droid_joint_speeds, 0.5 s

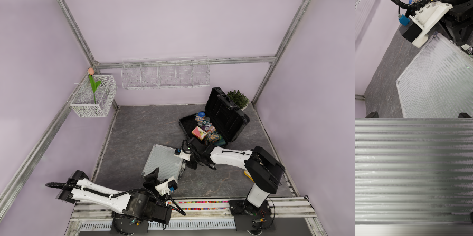R joints 49 100 55 -16 -13 -23, 238 16 38, 15 51 -85, 96 -28 0, 18. L joints -103 52 34 -63 -68 -27, 120 140 166, 88 -28 -39, -48 -47 -74, 75. Camera -109 40 890, 63 2 -78, -1 -100 -3

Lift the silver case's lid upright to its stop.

[0.00, 0.01, 0.02, -0.14, 0.05, 0.00, 0.87, 0.00, 0.00, 0.00, 0.00, 0.00, 0.00, 0.18]
